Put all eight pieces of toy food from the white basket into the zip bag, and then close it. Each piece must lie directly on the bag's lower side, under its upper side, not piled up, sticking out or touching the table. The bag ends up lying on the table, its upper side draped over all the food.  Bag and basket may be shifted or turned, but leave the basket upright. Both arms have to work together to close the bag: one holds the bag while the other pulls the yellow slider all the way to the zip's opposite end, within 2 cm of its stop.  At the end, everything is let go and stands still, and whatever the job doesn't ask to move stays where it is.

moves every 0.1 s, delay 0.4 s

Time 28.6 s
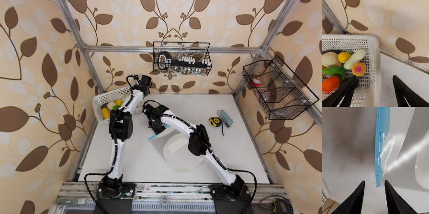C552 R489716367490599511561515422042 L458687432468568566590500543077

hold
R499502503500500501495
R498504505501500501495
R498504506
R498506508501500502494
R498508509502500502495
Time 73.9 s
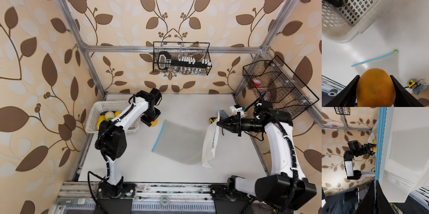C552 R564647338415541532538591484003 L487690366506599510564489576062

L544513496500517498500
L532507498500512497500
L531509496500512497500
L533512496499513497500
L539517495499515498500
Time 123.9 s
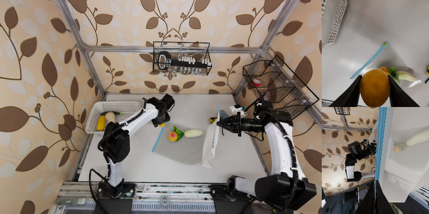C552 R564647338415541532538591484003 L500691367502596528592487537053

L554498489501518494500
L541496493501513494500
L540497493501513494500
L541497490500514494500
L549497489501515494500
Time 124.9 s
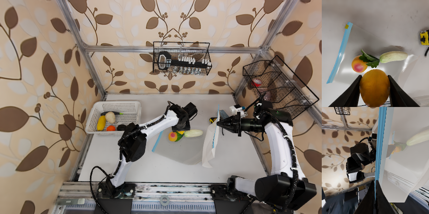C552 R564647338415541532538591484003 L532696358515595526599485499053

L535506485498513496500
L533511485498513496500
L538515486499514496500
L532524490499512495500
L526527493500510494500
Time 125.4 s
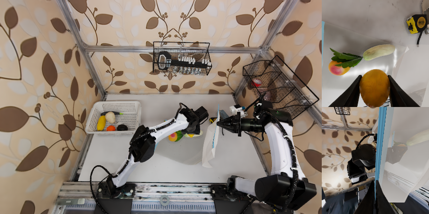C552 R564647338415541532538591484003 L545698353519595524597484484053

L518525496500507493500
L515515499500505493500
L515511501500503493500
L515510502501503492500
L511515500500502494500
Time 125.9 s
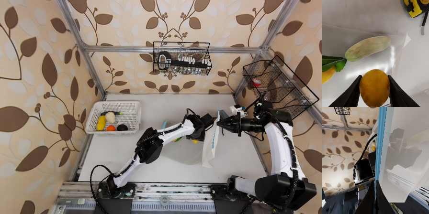C552 R564647338415541532538591484003 L552709349520596520595486472053

L509516499499502495500
L511509500499502494500
L511507500500502494500
L510506499499502494500
L508507500499501495500
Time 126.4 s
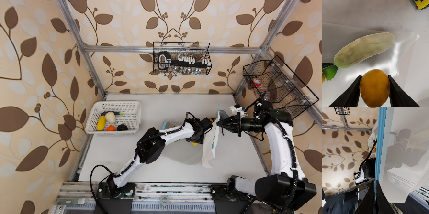C552 R564647338415541532538591484003 L552716349521596520595485471053

L508506502499501495500
L507505503499501495500
L506506503498501496500
L505504502498501496500
L506502502498501496500
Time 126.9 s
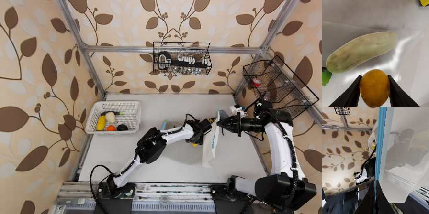C552 R564647338415541532538591484003 L553718349523595521594484470053

L506500502499501495500
L507499501499501495500
L506499501499501495500
L505498501499501496500
L504498501499501497500
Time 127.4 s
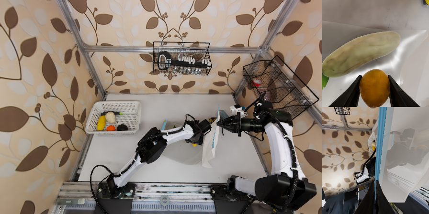C552 R564647338415541532538591484003 L553719350522595521594484470053

L503497501
L502497500
L501498500
hold
hold
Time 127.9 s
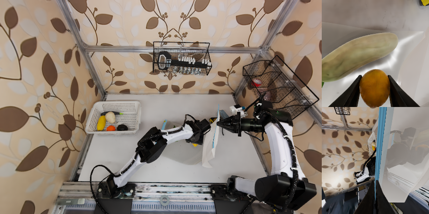C552 R564647338415541532538591484003 L555720350526595519593480470053

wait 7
L500499500500500500526
L499499500500500500526
L500498500500500500515
hold
hold
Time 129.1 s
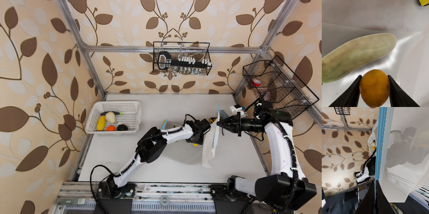C552 R564647338415541532538591484003 L555720350527595519593480469063

hold
L497487499
L494475498
L489460498502501500500
L487444499503502499500
L477443505506501499500
L468452510507501500500
L458466512507500502500
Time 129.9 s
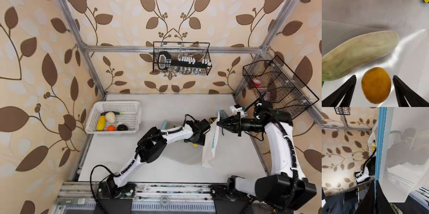C552 R564647338415541532538591484003 L553719349524595518593482469078

L465484509505500504500
L466491510505499504500
L465492511506499504500
L458489513507499503500
L469485515508499501500
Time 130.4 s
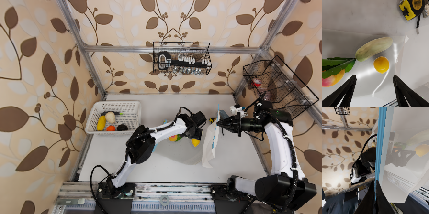C552 R564647338415541532538591484003 L542702352526594523593482468078

L471481517509498500500
L470483517509498501500
L462487516508498502500
L469488515507498502500
L469487516508497502500
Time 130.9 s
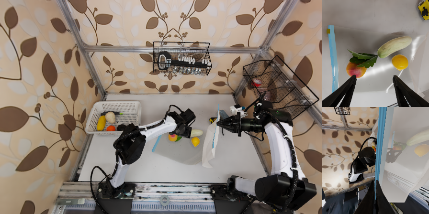C552 R564647338415541532538591484003 L528700356521594527594488469078

L468487515508497502500
L460488515508497503500
L468488515507497503500
L468487516507497503500
L468488515507497503500
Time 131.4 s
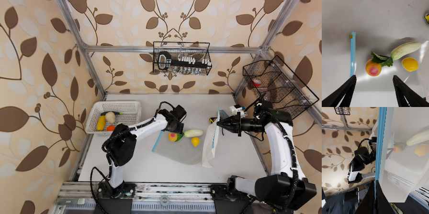C552 R564647338415541532538591484003 L515698360517593532596492471078

L459489515507496504500
L467489513506496504500
L468488514507496504500
L466489514506496505500
L458490515506495506500
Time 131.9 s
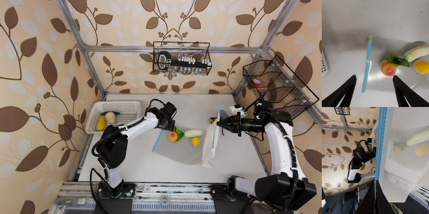C552 R564647338415541532538591484003 L500695365512592537597497476078

L465490513506495505500
L465490511505496505500
L464490511505496506500
L457489513505494506500
L464491511504495506500
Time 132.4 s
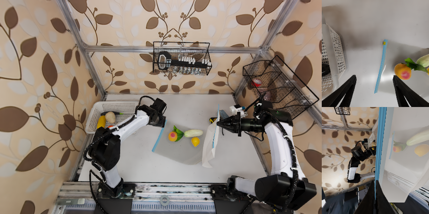C552 R564647338415541532538591484003 L486692371505591542599503483078

L465491510504495506505
L464491510503495507505
L457490511503494507500
L464490509503495507500
L465487509503495507500
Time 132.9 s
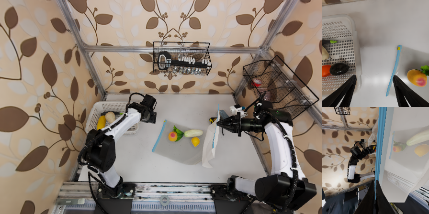C552 R564647338415541532538591484003 L474689376498589546599508489080

L464486511503495507500
L457483514504494507500
L465483513504494506500
L466484513504495507500
L465486514503495508500
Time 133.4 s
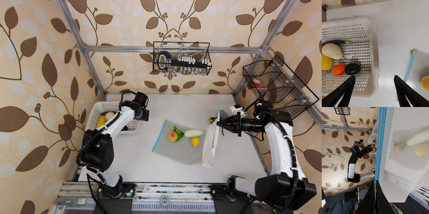C552 R564647338415541532538591484003 L460688379489588545599514496082

L458487516503494508500
L464490514502494507500
L465498514500495508500
L465505515499496509500
L458508517499495510500
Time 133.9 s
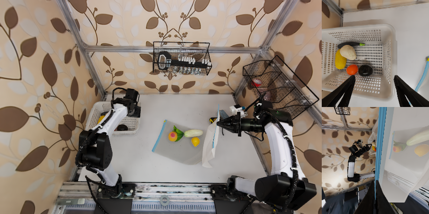C552 R564647338415541532538591484003 L445683384480586547598520505082

L465505516500496508500
L468508519502496508500
L469511522503497509500
L465517523503497509500
L470516519502497508500
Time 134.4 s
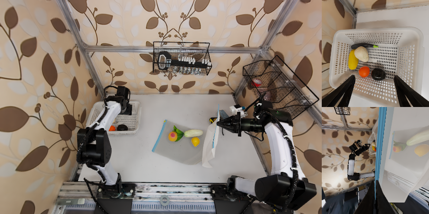C552 R564647338415541532538591484003 L430685387470585543595528511082

L475518515502498508500
L482520512501499507500
L484522511500499506500
L484521510500499506500
L486518509501499505500
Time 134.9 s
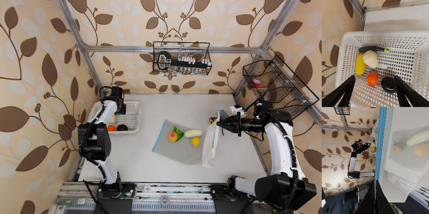C552 R564647338415541532538591484003 L420689392463582543593534514082

L488515507501499505500
L489513508501498504500
L490514507501498504500
L490515506500498504500
L490515505500498504500
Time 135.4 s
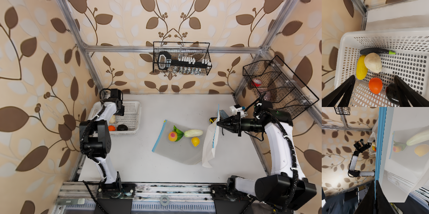C552 R564647338415541532538591484003 L416695394460581543592538513082

L491512505500498504500
L492510504500498503500
L494508503500498503500
L495508502501498503500
L495507503501498502500
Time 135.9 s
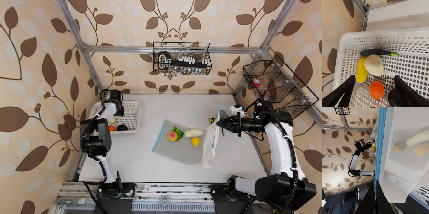C552 R564647338415541532538591484003 L414698396459580543591540513082

L495508502
L496506502
L497504501
L498502500
hold
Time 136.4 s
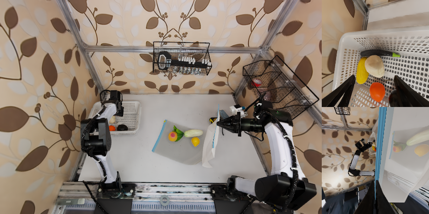C552 R564647338415541532538591484003 L413699396458580543590541513082

hold
hold
hold
hold
L495511500500499499500
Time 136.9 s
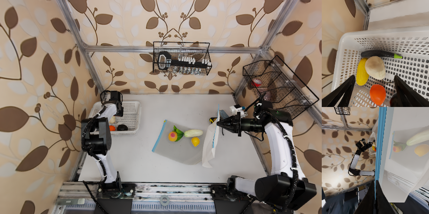C552 R564647338415541532538591484003 L413700397456579543590542515082

L490522500501497499500
L485532503501497499500
L485535506
L486529511
L489523513504502499500
L493515513504503499500
L496511512504503499500
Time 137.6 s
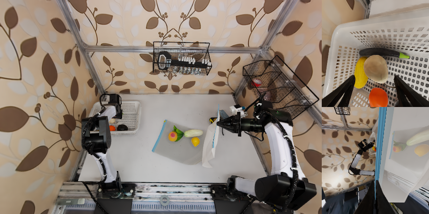C552 R564647338415541532538591484003 L408709395455580539589542517082

L500506510503503498500
L502503508502503498500
L503502506501503498495
L504501505501503498495
L504500505501503498494
